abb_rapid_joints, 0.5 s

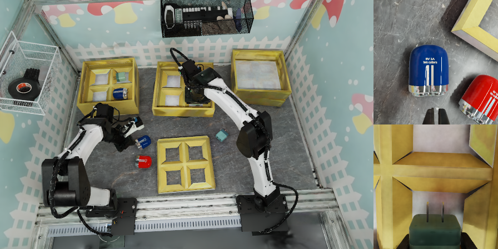R joints 35 124 121 -69 10 34, 418 -50 161, 33 3 -94, -2 -100 -4, 40. L joints -1 83 50 -48 24 53, 259 231 76, 12 -42 -90, -83 -54 14, 2. Camera -121 2 979, 45 -1 -89, -2 -100 0
T_ROB_R: MoveAbsJ [34.9,124.2,120.9,-69.2,9.6,34.3], vmax, fine, tool0;
T_ROB_R: g_MoveTo 40.3;
T_ROB_L: MoveAbsJ [-1.4,83.0,49.5,-48.1,24.1,53.1], vmax, fine, tool0;
T_ROB_L: g_MoveTo 2.0;

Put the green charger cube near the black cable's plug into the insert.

T_ROB_R: MoveAbsJ [34.9,122.3,115.2,-61.6,11.0,35.6], vmax, fine, tool0;
T_ROB_R: g_MoveTo 29.5;
T_ROB_L: MoveAbsJ [-1.3,83.0,49.8,-46.1,25.8,54.4], vmax, fine, tool0;
T_ROB_L: g_MoveTo 1.6;
